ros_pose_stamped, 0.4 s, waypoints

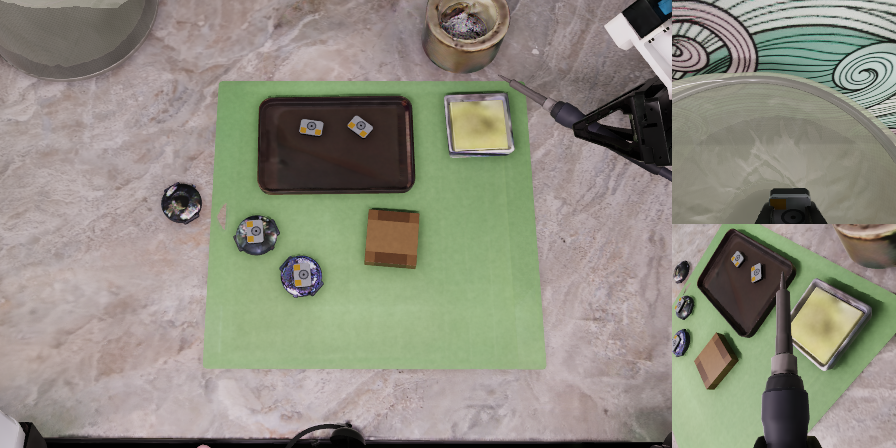R 350 -240 124, 18 76 -63, 60 -59 -54, 18. L 557 301 334, 87 0 -49, -1 -100 0, 17. Camera 0 5 859, 32 1 -95, 0 -100 -1
right_pose: {position: {x: 0.3501, y: -0.2396, z: 0.1244}, orientation: {x: -0.865, y: -0.255, z: -0.213, w: 0.376}}
right_gripper: {position: 0.0180}
left_pose: {position: {x: 0.5575, y: 0.3013, z: 0.3337}, orientation: {x: 0.862, y: -0.003, z: 0.506, w: 0.000}}
left_gripper: {position: 0.0171}

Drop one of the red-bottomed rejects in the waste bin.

right_pose: {position: {x: 0.3500, y: -0.2394, z: 0.1246}, orientation: {x: -0.864, y: -0.256, z: -0.214, w: 0.377}}
right_gripper: {position: 0.0000}
left_pose: {position: {x: 0.5562, y: 0.3004, z: 0.3357}, orientation: {x: 0.862, y: -0.003, z: 0.507, w: 0.001}}
left_gripper: {position: 0.0364}
